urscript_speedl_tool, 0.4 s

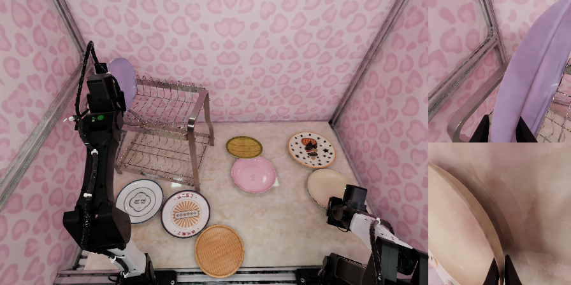R 456 872 363, 15 86 49, -27 52 -81, 5. L -373 473 597, -49 31 82, 87 23 43, 31. Camera 895, -1 77 64, 100 1 0

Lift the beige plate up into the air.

speedl(in_tool([0.000, 0.000, 0.000, 0.00, 0.00, 0.00]), a=5) # right
rq_move(255) # right
speedl(in_tool([-0.001, 0.001, 0.006, 0.00, 0.00, -0.01]), a=5) # left
rq_move(168) # left
